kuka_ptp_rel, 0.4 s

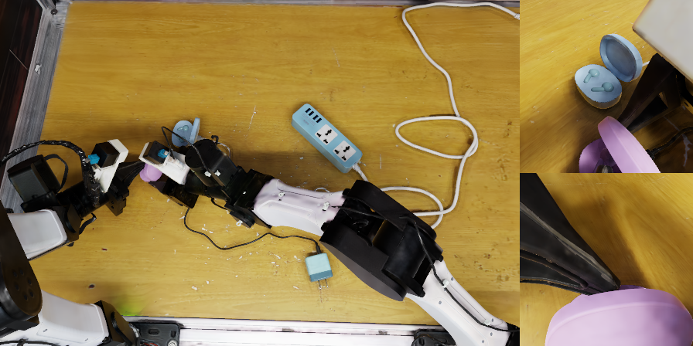R joints 58 146 96 23 -12 -6, 316 268 15, 29 84 -46, 95 -32 0, 55. L joints 27 98 24 24 61 47, 316 303 46, 67 -63 -38, -69 -72 -2, 0. Camera 49 59 793, 33 2 -95, 3 -100 -1

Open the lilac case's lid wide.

R: PTP_REL {A1 -0.03, A2 -0.10, A3 -0.14, A4 0.02, A5 -0.02, A6 -0.01}
R: GRIP(51.9)
L: PTP_REL {A1 0.70, A2 -0.98, A3 1.75, A4 -4.34, A5 0.55, A6 1.77}
